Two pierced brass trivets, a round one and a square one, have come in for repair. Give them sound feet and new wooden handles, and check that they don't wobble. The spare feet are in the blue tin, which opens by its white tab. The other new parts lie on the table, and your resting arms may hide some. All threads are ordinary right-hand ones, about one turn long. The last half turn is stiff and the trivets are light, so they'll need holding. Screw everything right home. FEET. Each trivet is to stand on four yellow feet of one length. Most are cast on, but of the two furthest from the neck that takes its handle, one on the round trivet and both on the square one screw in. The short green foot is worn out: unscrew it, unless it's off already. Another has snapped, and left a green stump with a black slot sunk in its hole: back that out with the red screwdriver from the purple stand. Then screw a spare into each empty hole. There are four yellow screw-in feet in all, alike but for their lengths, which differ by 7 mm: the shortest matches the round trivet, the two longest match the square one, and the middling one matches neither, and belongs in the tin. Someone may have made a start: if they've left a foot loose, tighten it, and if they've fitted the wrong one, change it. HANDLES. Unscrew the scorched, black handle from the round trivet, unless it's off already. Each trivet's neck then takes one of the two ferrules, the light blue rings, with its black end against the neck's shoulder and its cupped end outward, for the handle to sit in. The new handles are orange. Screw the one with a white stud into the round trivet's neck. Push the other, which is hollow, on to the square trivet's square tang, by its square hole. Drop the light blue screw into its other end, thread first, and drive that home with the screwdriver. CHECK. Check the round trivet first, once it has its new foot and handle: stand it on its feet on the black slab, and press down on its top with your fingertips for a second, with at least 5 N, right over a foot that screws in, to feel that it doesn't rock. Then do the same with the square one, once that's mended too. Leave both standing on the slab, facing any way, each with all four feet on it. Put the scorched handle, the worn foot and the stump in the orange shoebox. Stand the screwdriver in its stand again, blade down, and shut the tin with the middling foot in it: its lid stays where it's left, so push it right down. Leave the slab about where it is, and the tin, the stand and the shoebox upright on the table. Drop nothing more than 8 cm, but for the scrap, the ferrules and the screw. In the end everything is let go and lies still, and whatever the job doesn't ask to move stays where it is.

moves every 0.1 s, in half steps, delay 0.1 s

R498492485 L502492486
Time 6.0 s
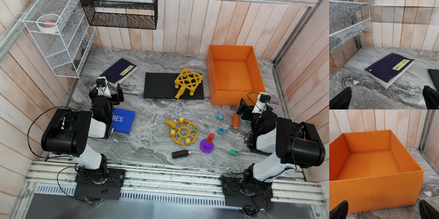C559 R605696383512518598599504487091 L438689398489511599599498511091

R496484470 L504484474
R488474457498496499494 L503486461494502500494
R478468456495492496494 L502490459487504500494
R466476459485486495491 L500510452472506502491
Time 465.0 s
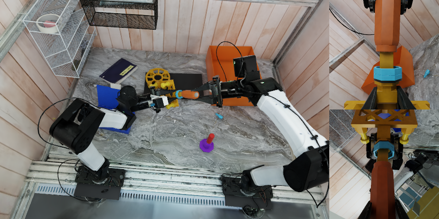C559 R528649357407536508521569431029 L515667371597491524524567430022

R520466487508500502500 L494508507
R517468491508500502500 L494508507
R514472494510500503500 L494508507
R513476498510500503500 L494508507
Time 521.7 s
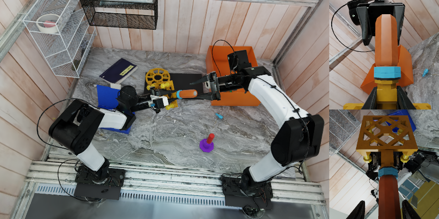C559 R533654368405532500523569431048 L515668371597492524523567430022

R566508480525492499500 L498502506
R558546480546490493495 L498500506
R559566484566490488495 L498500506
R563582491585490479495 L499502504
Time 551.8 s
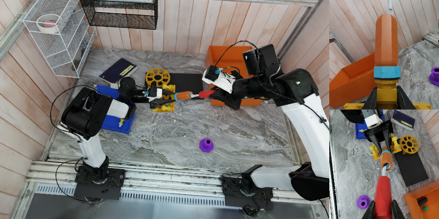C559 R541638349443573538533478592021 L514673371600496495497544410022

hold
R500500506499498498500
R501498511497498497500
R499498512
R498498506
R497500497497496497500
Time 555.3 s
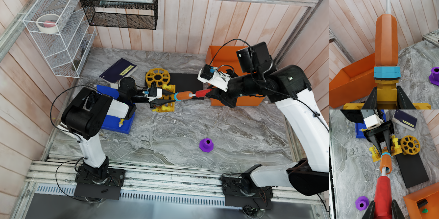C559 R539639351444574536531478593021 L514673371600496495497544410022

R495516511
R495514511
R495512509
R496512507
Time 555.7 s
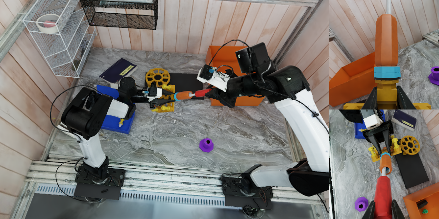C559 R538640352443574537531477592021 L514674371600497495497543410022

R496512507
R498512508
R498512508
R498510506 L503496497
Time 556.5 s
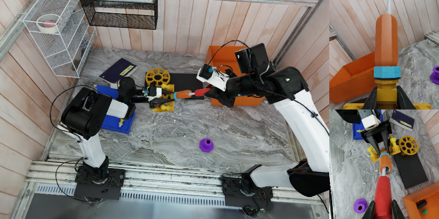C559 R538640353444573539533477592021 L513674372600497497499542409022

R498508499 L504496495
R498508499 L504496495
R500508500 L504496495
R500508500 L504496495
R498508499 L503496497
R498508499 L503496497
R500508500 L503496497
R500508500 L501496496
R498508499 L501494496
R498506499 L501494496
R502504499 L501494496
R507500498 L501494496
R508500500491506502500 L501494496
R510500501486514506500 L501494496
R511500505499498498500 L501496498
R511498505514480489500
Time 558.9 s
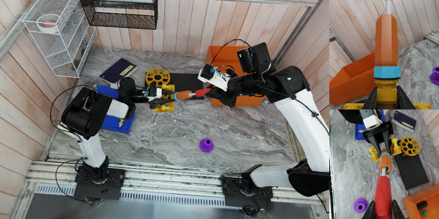C559 R539640353442573537531478592021 L514674372600496496498543410022

R502508509
R502508509
R502508509
R502508509
R502508509
R502508509
R502508509
R502508509
R502508509
R502508509
R502508509
R503500503501500498500
R507492496
R507492496
R509494498
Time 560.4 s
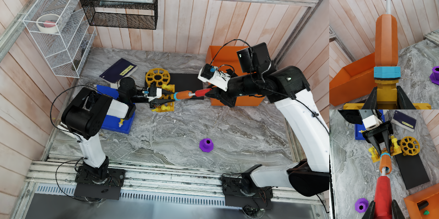C559 R539640352442573537532479592021 L514673372600496496498544410022

R508498502
R508500502
R508500502
R508498502
R508500502
R508500502
R508500502
R507500504
R507500504
R508500502
R508498502
R508498502
R508500502
R509494498
R511492497
R511492497
R511494497
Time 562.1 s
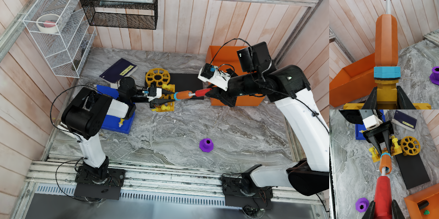C559 R539639352442573536531479593021 L514673372600496495498544410022

R511494497
R511494497
R511494497
R511494497
R509494497
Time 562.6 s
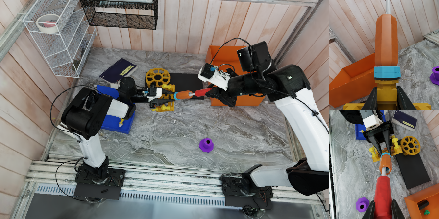C559 R539639352442574536531479593021 L514673371600496495497544410022

R507496496
R505496497 L498504501
R504498499 L497504503
R504498499 L497504503
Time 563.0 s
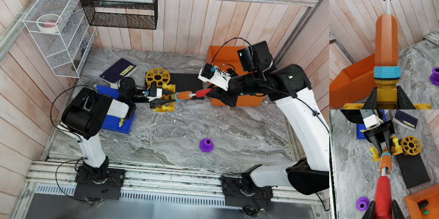C559 R539639352443574535531479593021 L514673371600496495497545411022

R504498499 L497504503
R504498499 L497504503
R502496499 L497504503
R500494500 L498506506495498503500
R501494498 L498506506495498503500
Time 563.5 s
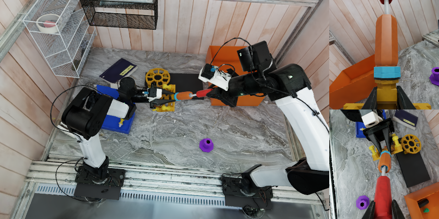C559 R539640352444575535531479593021 L514673371600496494497546411022

R501494498 L499506504495498503500
R501494498 L499506504495498503500
R501494498 L499506502
R498494499 L499504502
R498494499 L501504502
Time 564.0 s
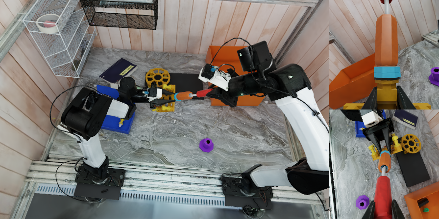C559 R540640352444575535531479593021 L514673371600496494496544410022

R498494499
R498494499
R498494499
R498494499
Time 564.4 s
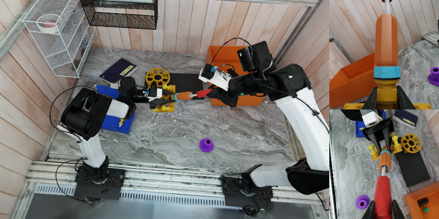C559 R540640352444575536531479593021 L514673371600497494496544410022

R498494499
R496498501
R495500503
R492504506
R491510508
R489514509499498502500
R490516512
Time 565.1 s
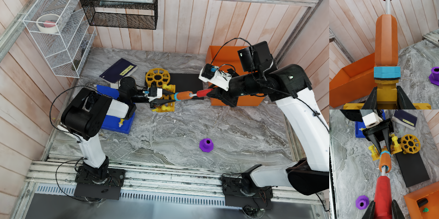C559 R540640352444574536531479593021 L514673371600497495497544410022

R488516511
R486518511499498504500
R486516511
R490512507
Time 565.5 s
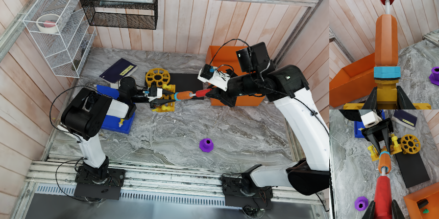C559 R539641353443574536531478592021 L514673371600497495497543410022

R490510505
R490510505
R488510505
R488510505
R488510505
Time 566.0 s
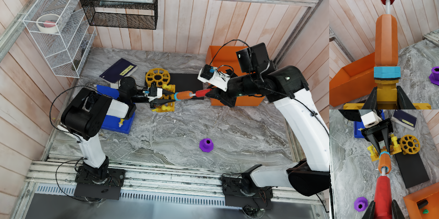C559 R539641353443574537531478592021 L514673372600497496498543410022

R492510506
R493508502 L501498496
R493508502 L502498494
R494508500 L502498494
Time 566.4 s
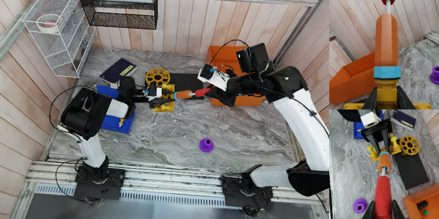C559 R539641354443573537532478592021 L513674372600497497498543410022

R494506500 L502498494
R494506500 L502498494
R496506501 L502498494
R496506501 L501498496
R496506501 L501498496
R496506501 L503498497
R496506501 L501498496
R496506501 L501498496
R496506501 L501496496
R496506501 L503496497
R496506499 L501496498
R496506501472530517500 L501496498
R494506500447562532500 L501496498
R493506502428588546500 L501496498
R493506504418602551500 L501496498
R493506504413610554500 L501498498
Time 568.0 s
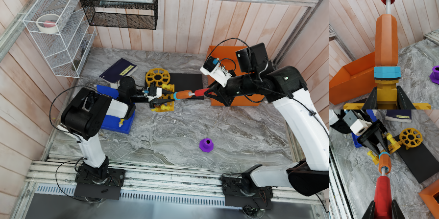C559 R538641354442573537562510578021 L513674372600497497498543410022

R493506504411614553500
R491506503411614553500 L501496498
R493506504409616555500 L501496498
R493502504409616555500 L501496498
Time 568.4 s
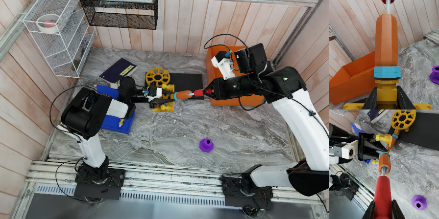C559 R538641354443573538582553522021 L513674372600497496498543410022

R493502504409616555500 L502496499
R495500503411616553500
R495502503411616553500
R495504503409616553500
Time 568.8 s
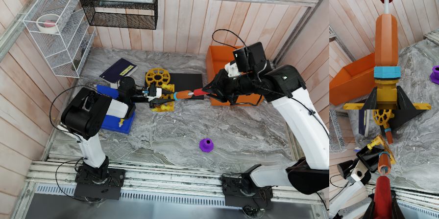C559 R537640354444574538558568454021 L513674372600497496498544410022

R496504505409616553500
R497504503435584537500
R498506501458552521500
R498508501479526508500
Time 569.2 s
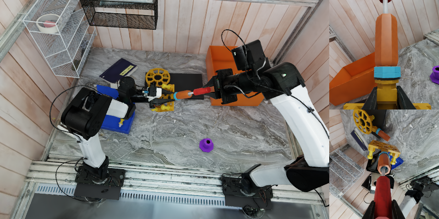C559 R537640355444574537514552416021 L513674372600497496498544410022

R498508501487514500500
R498508501494506498500
R498508501497502495500
R498508501
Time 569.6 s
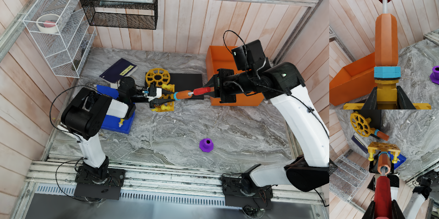C559 R537640355444574537508549413021 L513674372600497496498544410022

R497510503497500495500
R498508501
R498508501497500495500
R498508501
R498508501
R498508501
R495512503512486489500
R493516504523472484500
R490524507533458480500
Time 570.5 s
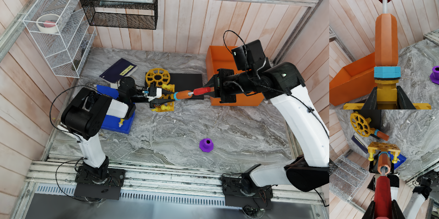C559 R537640355444574538511551415021 L513674372600497496498543410022

R486528511540452478500
R484528512543448475500
R482524511545446476500
R481522513513480491500 L501496498
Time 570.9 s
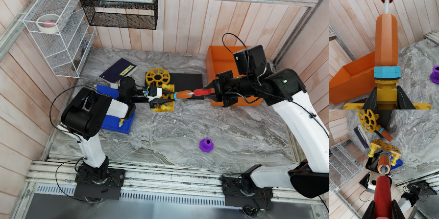C559 R537641355442571541531565431022 L513674372600497498499542409022

R481520513483514509500 L499494496
R482520511458540523500 L500494494503504497500
R481520513445556532500 L500494492503504497500
R482520511455544524500 L500492492505506497500
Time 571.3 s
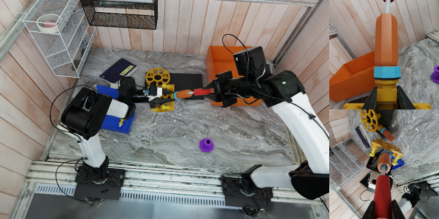C559 R537642355442571541518560422022 L513675373600498499500541409022

R483516509470526516500 L498488491507506498500
R485514508483512508500 L500484492507506496500
R486516506489504503500 L500484492507506496500
R486516506492500500500 L498484491507506496500
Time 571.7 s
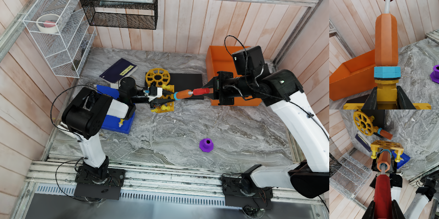C559 R536642356442570541503552415022 L513675373600498499500540408022

R488516507492498498500 L498484491507506496500
R488516505494498498500 L498484491509506497500
R488518505494498498500 L500484492509506497500
R488518505494498498500 L501484490509506497500
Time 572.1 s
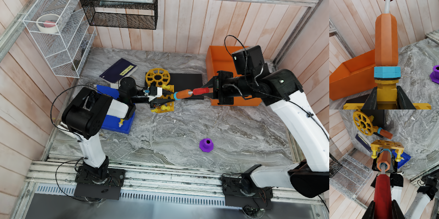C559 R536642356442570541502551414022 L513675373600498499500539408022

R488518505495498496500 L501484490509506497500
R488518505495496496500 L501484490509506497500
R488516505495496496500 L501484490509506497500
R488518505495496496500 L501484490509506497500
R496510501497490497500 L501484490509506497500
R506502495501484498500 L501484490509506497500
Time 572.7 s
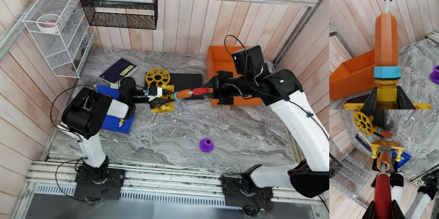C559 R536642356441570540502551414022 L513675373600498499500539408022

R513496491502478499500 L501484490509506497500
R519488487505472497500 L501484490509506497500
R517488484504478495500 L498486491507506498500
R515488486504484493500 L497490495505504497500
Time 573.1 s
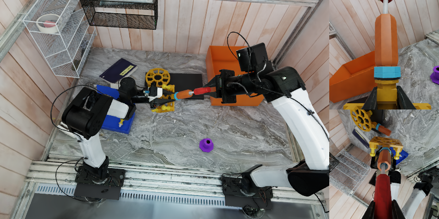C559 R538641356436569534509551414022 L514674372600497497499542409022

R517488486504492493500 L496494499
R521486492504496493500 L496496505
R520490497505500491500 L497502510496496501500
R518492501505500491500 L496504513493494502500
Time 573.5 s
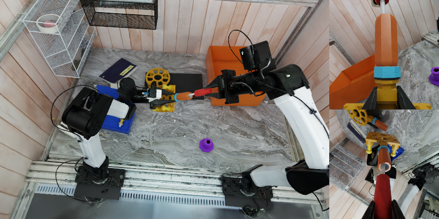C559 R538639353434569530513550414022 L514673370600495493496546412022

R518494501507502492500 L496506513493494502500
R520494502507504492500 L496508513491494503500
R518496501507504492500 L497508512493494502500
R518496501507504492500 L497508510493494502500
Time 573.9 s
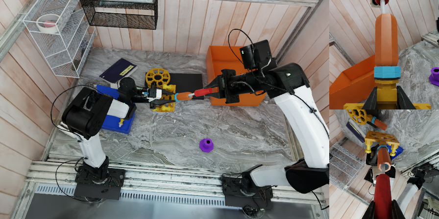C559 R538639353434569530514550414022 L514673370600495493496546411022

R518496501507504492500 L497508510493494502500
R515494500506504493500 L497508510493494502500
R513494500506504495500 L497508510493496502500
R508492500 L498510508495496503500
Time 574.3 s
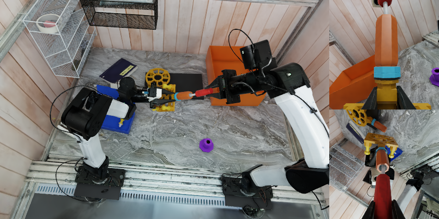C559 R539640353436570530515550415022 L514672371600495494497546411022

R506492500 L498512506495498503500
R506492500 L499510504
R504492499 L499508502
R503494497 L500506500
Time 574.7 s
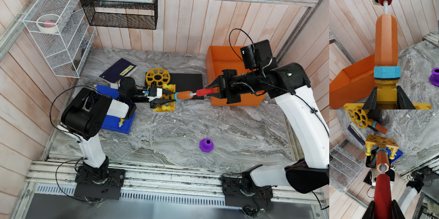C559 R539639354437571532515551415022 L514673371600496495497544410022

R501494496 L500506500
R501496498 L500506500
L500506500
L500504500
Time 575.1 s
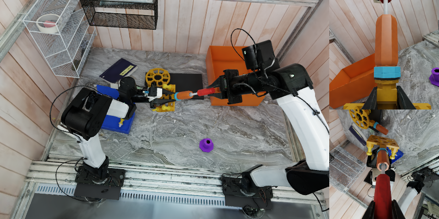C559 R540639353437571533514552416022 L514673371600496495497544410022

L501504498
L500504500
L500504500
L500504500
L500504500
L500504500
hold
R499500498528466483500
R499502496556434466500
R502502494581408453500
R504504493594396444500
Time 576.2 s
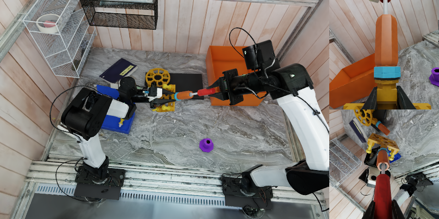C559 R540639353437571532537564433021 L514673371600496495497544410022

R506504495599388440500
R506504495602386436500
R507502496603384434500
R507502498605382435500
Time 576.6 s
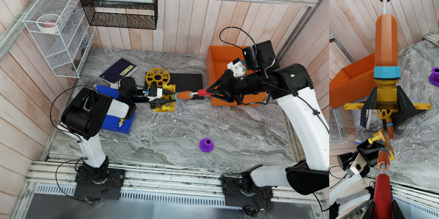C559 R541640352439572532576565496021 L514673371600496495497543410022

R508500502605382435500
R505498504605382433500
R505496506605382433500
R503494505605382433500
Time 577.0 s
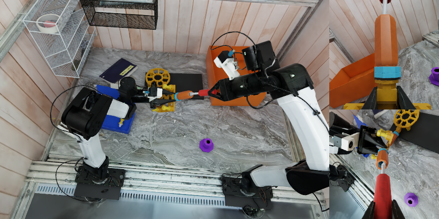C559 R542640353442574534572527564021 L514673371600496495497543410022

R500492506605382433500
R498490506607380435500
R496486507607380435500
R494486507607380435500
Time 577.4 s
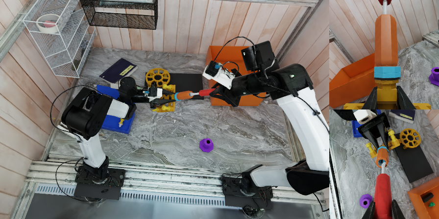C559 R543640353445575537524472593021 L514673371600496495497543410022

R493490504578412454500
R493494502548444470500
R494500500525472486500
R494502500512486493500
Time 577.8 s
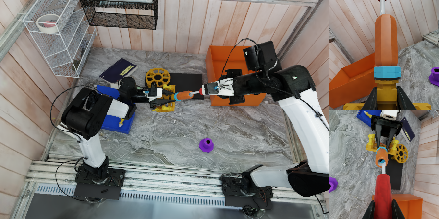C559 R543639354445573540484444581021 L514673371600496495497543410022

R492502500507492498500
R492502498504496499500
R494500498
hold
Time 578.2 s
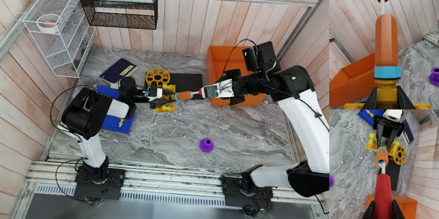C559 R542639354444573540480442579022 L514673371600496495497543410022

hold
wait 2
R499506498492508506500
R497512497484516512500
R497512497483518514500
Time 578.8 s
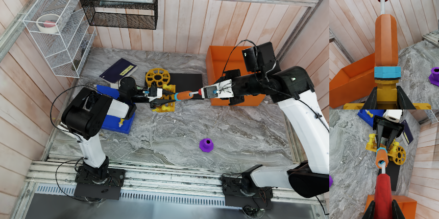C559 R542640354444573540483443580022 L514673371600496495497543410022

R497506497486514511500
R497500497491508508500
R497498497494504507500
R497500497496502505500
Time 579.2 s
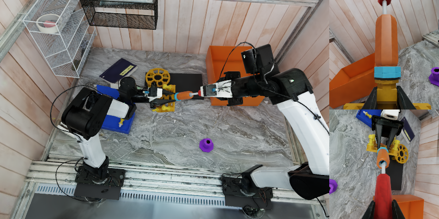C559 R542641354444573540489446583022 L514673371600496495497544410022

R497500497
R497500497
hold
hold
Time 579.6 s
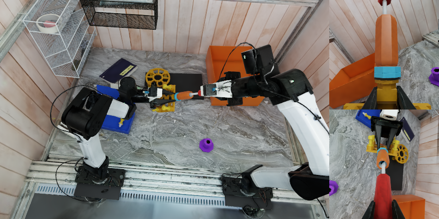C559 R542641353444572540491446584022 L514673371600496495497544410022

hold
hold
hold
hold
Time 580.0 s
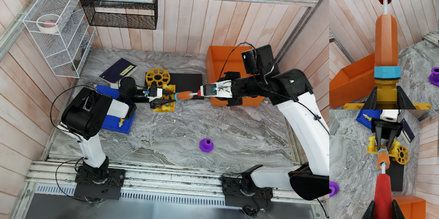C559 R542641353443572540491446584022 L514673371600496495497544410022

R499504502
R498506506
R496510507
R493512508500498500500
R493514508
R491514510
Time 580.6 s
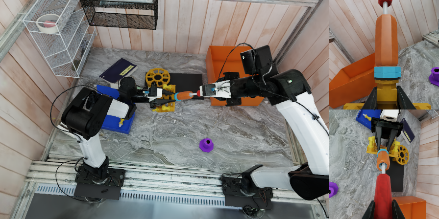C559 R541642354443572539491447584022 L514673371600496495497544410022

R493510508
R496508507
R496508505 L501498496
R496508505
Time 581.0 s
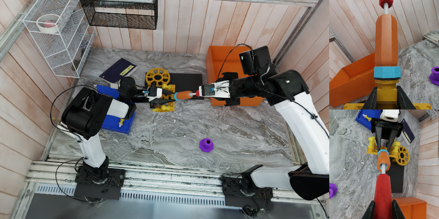C559 R541643354442572539491446584022 L514673371600496495497543410022

R496508505
R497508503
R497506503
R498506501
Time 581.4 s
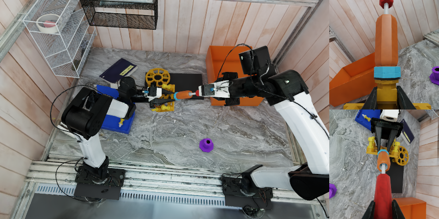C559 R541643355442571540491446584022 L514673372600496496498543410022

R498506501 L501498496
R499506502
R499504502 L501498498
R499504502 L501496498
R499504502 L501496498
R499504502 L501496498
R499504502 L501496498
R499504502 L501496498
L501496498
L501496498
L501494498
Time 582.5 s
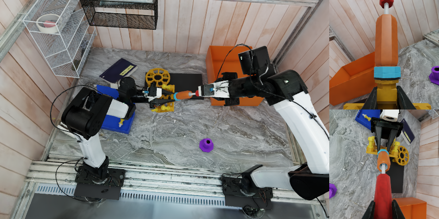C559 R540643355442572540491446584022 L513674372600497496498542409022

L501494498
R496502499469534514500 L501494498
R493502496440568528500 L501494498
R490502493415598540500 L501494498
R489502488405614547500 L503492497
R489502486399622552500 L504492495
